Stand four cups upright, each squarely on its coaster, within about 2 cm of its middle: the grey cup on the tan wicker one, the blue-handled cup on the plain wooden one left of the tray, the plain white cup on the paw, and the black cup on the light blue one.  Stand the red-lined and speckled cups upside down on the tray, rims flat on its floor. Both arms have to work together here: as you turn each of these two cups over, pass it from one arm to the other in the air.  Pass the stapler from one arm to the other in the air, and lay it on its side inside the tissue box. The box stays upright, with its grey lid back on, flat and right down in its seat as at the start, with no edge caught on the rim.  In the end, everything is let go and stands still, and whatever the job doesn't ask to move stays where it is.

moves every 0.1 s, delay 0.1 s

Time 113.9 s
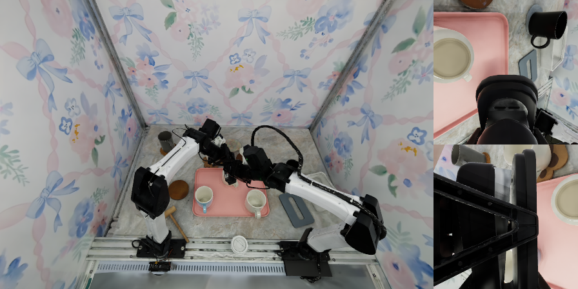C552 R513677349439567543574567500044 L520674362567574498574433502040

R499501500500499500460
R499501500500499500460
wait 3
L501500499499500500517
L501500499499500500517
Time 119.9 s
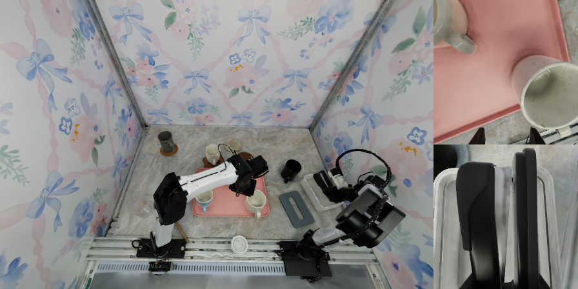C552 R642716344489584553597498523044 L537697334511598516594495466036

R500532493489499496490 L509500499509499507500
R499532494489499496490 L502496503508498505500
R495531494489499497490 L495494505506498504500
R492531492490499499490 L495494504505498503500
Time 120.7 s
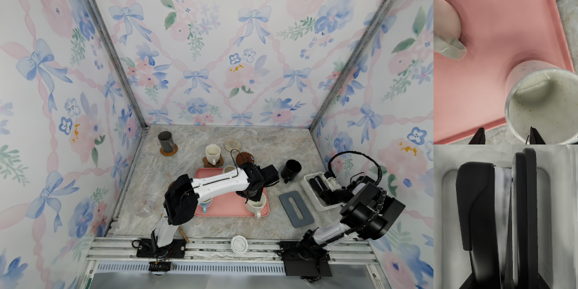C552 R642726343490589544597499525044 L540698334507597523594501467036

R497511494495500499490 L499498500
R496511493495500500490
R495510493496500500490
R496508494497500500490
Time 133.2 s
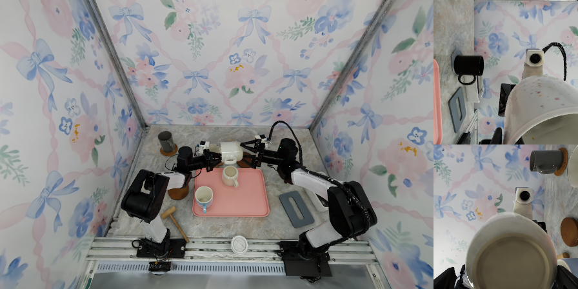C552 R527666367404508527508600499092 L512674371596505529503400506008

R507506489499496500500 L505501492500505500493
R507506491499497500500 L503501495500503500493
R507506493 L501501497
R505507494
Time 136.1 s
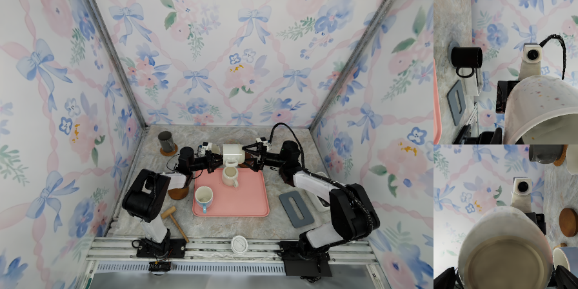C552 R528668363403508522508600498092 L514674369597504524503400506008

R488498507
R488497508
R488497508
R489497508
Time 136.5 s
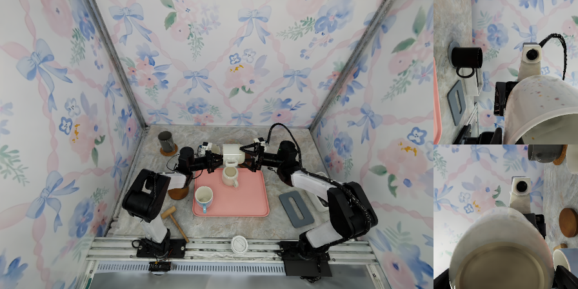C552 R526668364403508522508600498092 L513674369597504524503400506008

R491497507
R493498506
R494498505
R495498505
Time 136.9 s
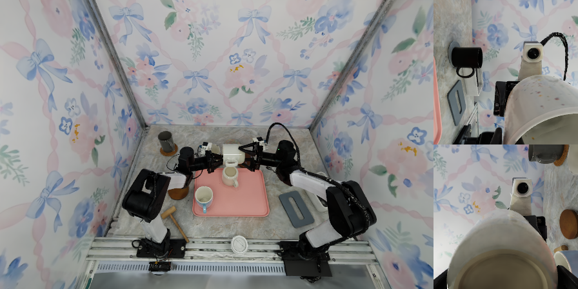C552 R525668364403508522508600499092 L513674369597504524503400506008

R495498505
R495498505
R495498504
R497498503
R499499501
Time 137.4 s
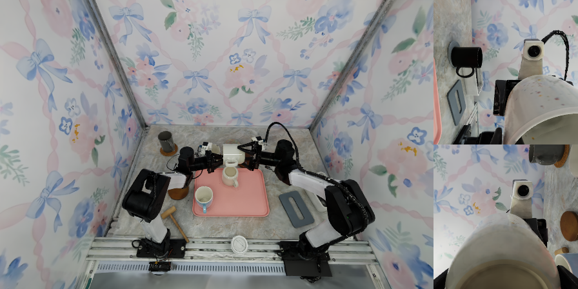C552 R523667365403508523508600499092 L514674369597504523503400506008

hold
hold
hold
R500500500500500500460
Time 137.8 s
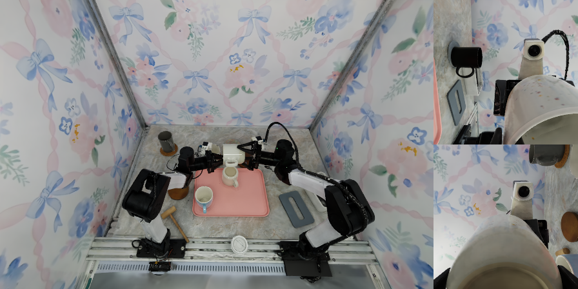C552 R523667365403508523508600498092 L514674369597504523503400506008

R500500500500500500460
R500500500500500500460
R500500500500500500460
R500500500500500500460
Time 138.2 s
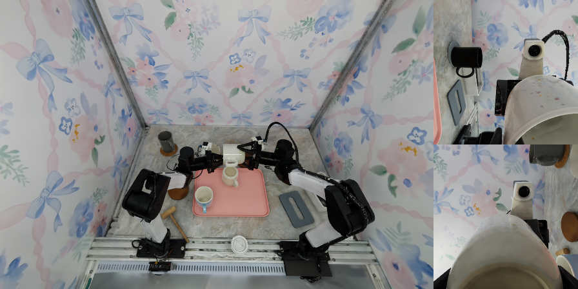C552 R523667365403508523508600498089 L514674369597504523503400506008

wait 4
L500500500500499500529
L500500499500499500529
R500502499499499499490 L500501498499500500521
R500499496500498500490 L500507496497501501500
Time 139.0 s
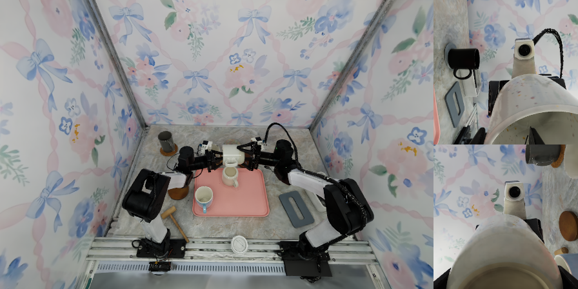C552 R523669366403509524509600496089 L514672369597503524502400503035

R510506492497498496490 L491507492497502501500
R520513487494497493490 L482507488497503501500
R524521481493496487490 L469512484494503502500
R527527478493497482490 L457515484492501503500
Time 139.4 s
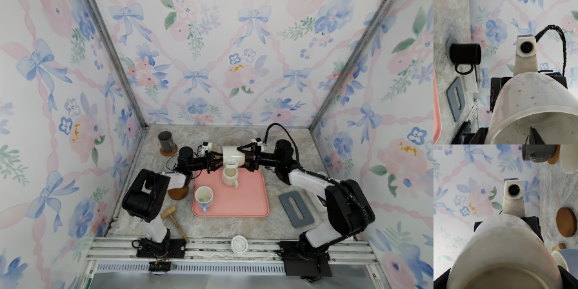C552 R526671364403514521513599493089 L511675367598504521503400507036

R524530474495496477490 L457518480491501507500
R520523471499493475490 L465529473488504512500
R519511470507490473490 L477538470487507516500
R520504470512488471490 L483541470488507517500
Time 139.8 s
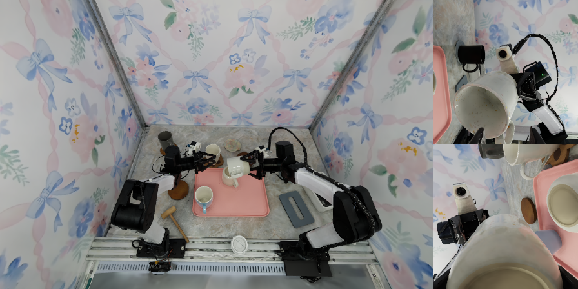C552 R532683359409538517535592484089 L499672365597508523507400504036

R522505469515487467490 L488537472491507518500
R524509469515486464490 L489532472494508518500
R523511470515485463490 L488530470496509521500
R524510473515485463490 L486531468497509523500
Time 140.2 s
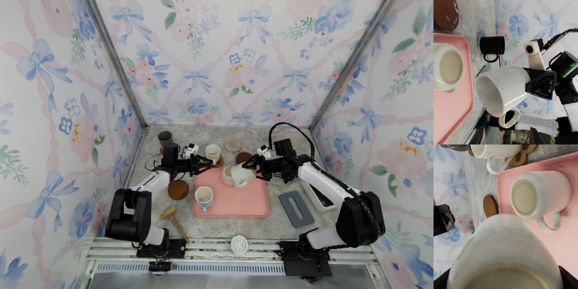C552 R538687353426565515566575498089 L496676361596523518523403501036

R524509475514487463490 L483533466501510529500
R524508478514488463490 L480534463504512534500
R524507479514490464490 L477533465507513538500
R525506481513491464490 L475533466510515540500
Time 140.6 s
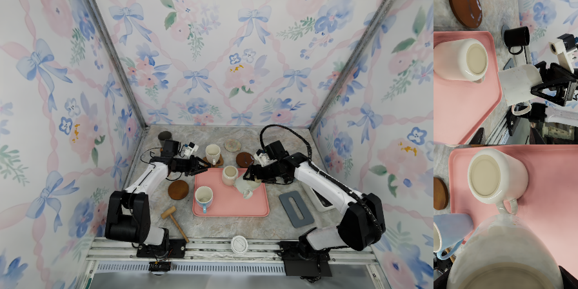C552 R543694346454588514589544515089 L493679358588545516547413487036

R522506484513492466490 L474533466510515542500
R518507488514493469490 L474533466510515542500
R511515492512494476490 L473531466509514543500
R507525494510496482490 L471530468508512543500
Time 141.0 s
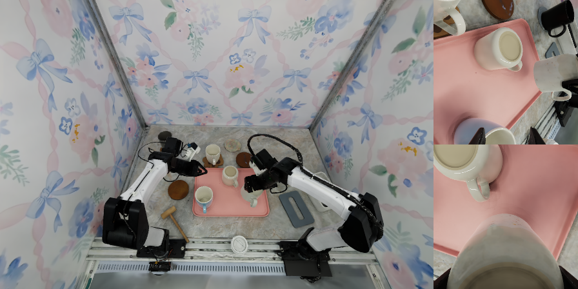C552 R546698339484596522595508531089 L488684353566573519573444461036

R511533493503499487490 L471528469507511542500
R513535491499500490490 L470527470507510542500
R510520496499501494490 L471526470505509538500
R507508499501502497490 L473527470503508535500
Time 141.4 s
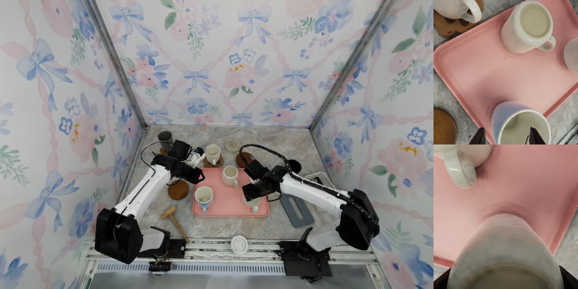C552 R548708337494597522594498534089 L486686348544586527581476447036

R504500501 L476529469498506528500
R504500500 L480530469495506523500
R506500498 L482527473493503517500
R506500497 L483524476492502513500
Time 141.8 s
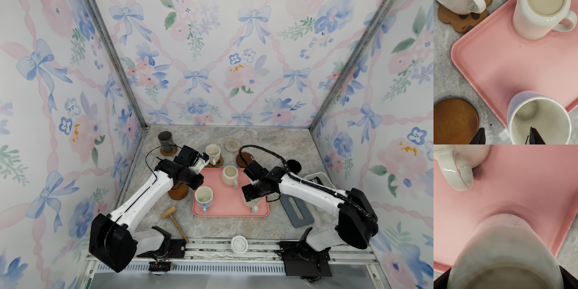C552 R548709337494597523594497534089 L484689345528590533580498440036

R506501497 L483521478491501510500
R506500497 L485521479490501509500
R505500497 L486521478490501509500
R503499498 L486521478490501508500
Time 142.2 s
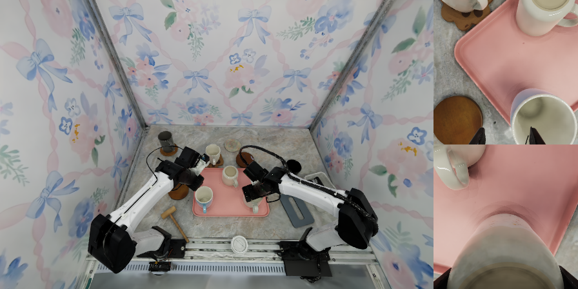C552 R549710337496597523594496533089 L483690344524591534580501440036

R502498498 L488518480491501507500
R501497499 L491512485493501505500
R500497500 L495505491496500503500
R500498500 L498503495
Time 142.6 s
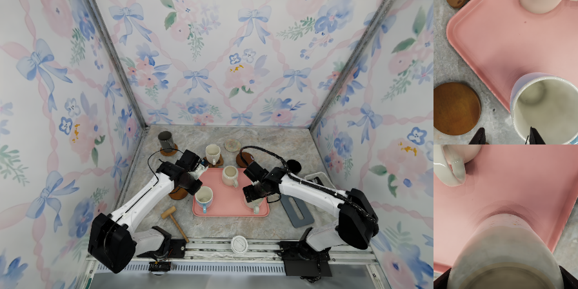C552 R550709336497597523594495533089 L480694340519594528579502439036

L499501497
hold
hold
hold
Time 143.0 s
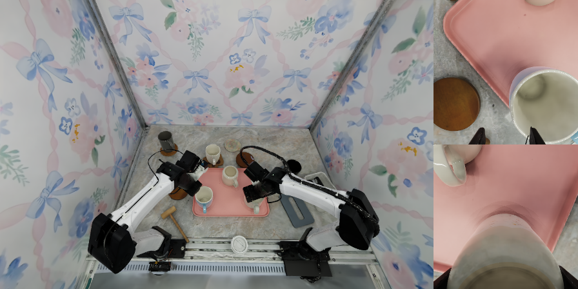C552 R550709336497597523594496533089 L480694339518595527579502439036

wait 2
R498505502501499501490 L506508506502500498500
R495509504502499502490 L511515510505500497500
R496512504 L512522511504500497500
R495512505 L512523512504499497500
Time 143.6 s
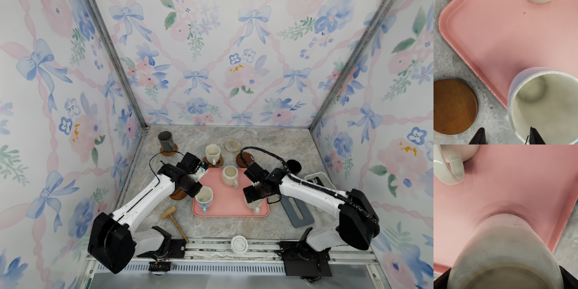C552 R550711336497597523594495533089 L480698338519595527578502438036

R496512504501500502490 L510520513503499498500
R496512503 L508520511501499499500
R497510502499500500490 L507516509
R498508502 L505514507500499500500
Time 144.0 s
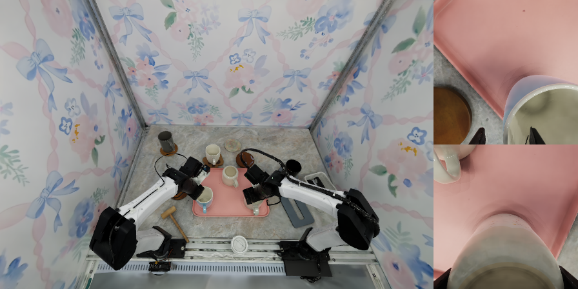C552 R550714336496597524594496533089 L482705339519594527578502438036

R498507502499499500514 L504510505
R498506501499499500505 L503507504
R500507499498500499500 L502505504500499500484
R504508495496499497500 L502504504500499500484
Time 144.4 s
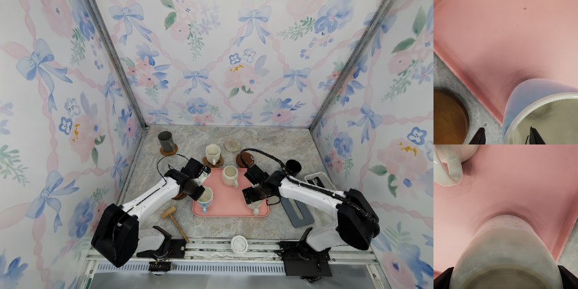C552 R549714337495597525594497533092 L483707340519594527578502438029

R507499492495500495500 L502503504500499500485
R510490490493500494500 L502503504499499500493
R510479490493500494500 L502504503499499500494
R509471490494499495500 L501503503
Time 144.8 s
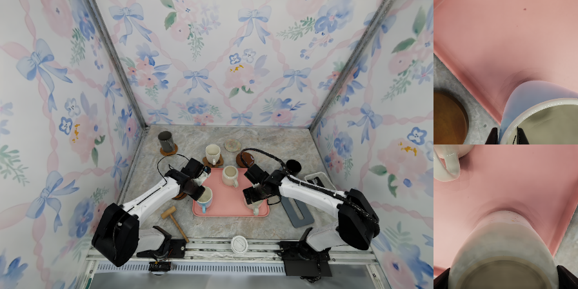C552 R550710336497597523594495533092 L483708340519595526579501438013

R513463491494498496500 L501501503500500500487
R517457492494497497500 L500500502500500500488
R536469496493497498500 L500500501500500500493
R555484501491497499500 L501500501500500500493
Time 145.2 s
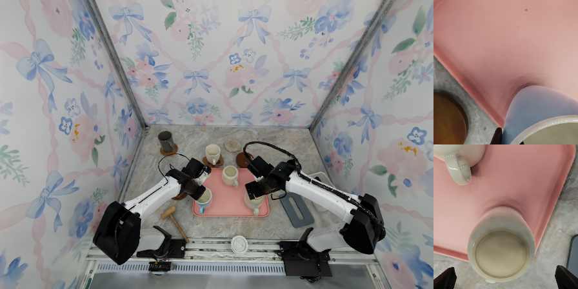C552 R553695337495597525594496533092 L483708340519595527579501439008

R572501500489497497460 L499502497498500501493
R574510496487494497460 L497503495497500502493
R572514494486492497460 L495492491496500503493
R569513495487491499460 L493482488494500504493
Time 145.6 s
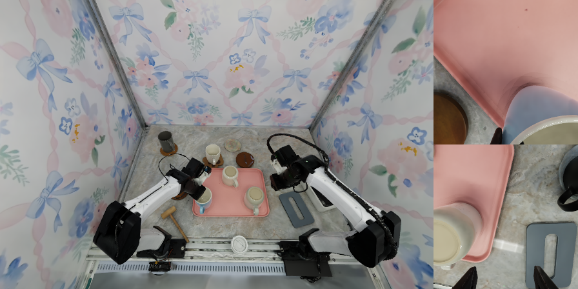C552 R580693340500598520596495526044 L483708340518595526579501439008

R568512497487491500463 L483468495496494502493
R568511497488491500483 L477456507500488499493
R567511499487491501500 L461460520505478497493
R566510503488491502500 L446468526508471496493
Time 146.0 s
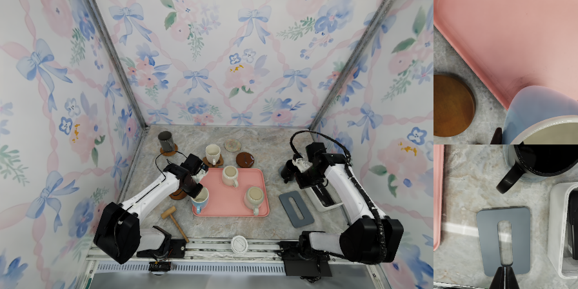C552 R606694340504599513597493523004 L476701342513597523585502447008

R564508505489492503500 L438479525508469497493
R563509504490492504500 L437484525507470497493
R554509503490493504500 L447490523507476498493
R547509502491494505500 L455494523508482498493
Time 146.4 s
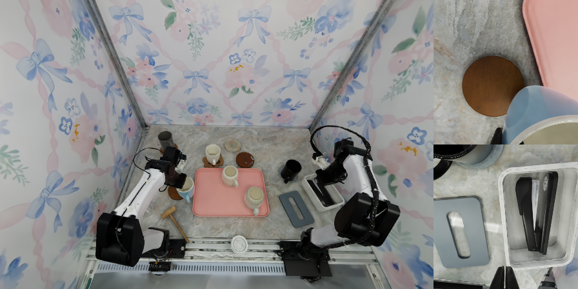C552 R627694343506600507597493522004 L457699349505596528597503476008

R534509501492495505500 L470501518506490498493
R527509501494497505500 L478507512504495498493
R513510498494497505500 L491505507503499498493
R503510497494497505500 L499501505503502498493
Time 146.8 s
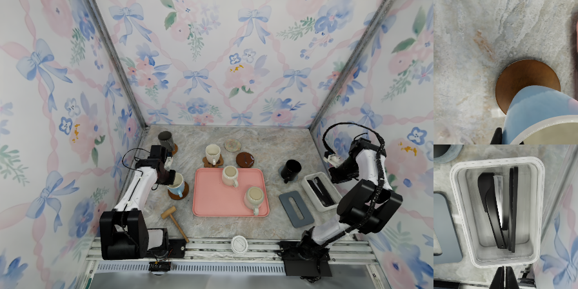C552 R641694345507600504597493523004 L445702353499596529600503491008

R497510496495497506500 L503496506505502498493
R496510496495498506500 L503494507505502498493
R496510497495498506500 L503494506505502498493
R496510497495499506500 L503494505505502498493
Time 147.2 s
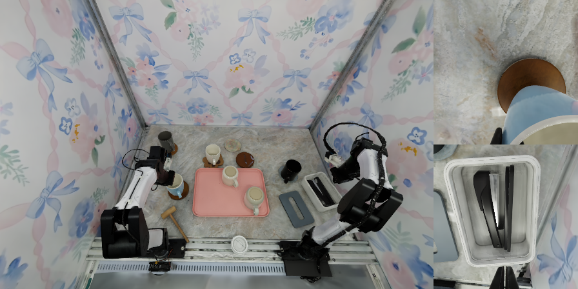C552 R642694344507600503597493525004 L445703353500596529600503491008

R496509497496499506500 L503494504504501498493
R496505497498500504500 L502495503503501498493
R497501499 L501495502
R497500500 L500495501
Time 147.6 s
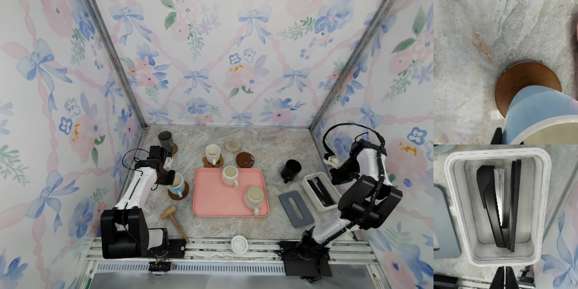C552 R641697343503600499597498526004 L446702354502595531599501489008

R498500501 L500496501
L500498501
hold
hold
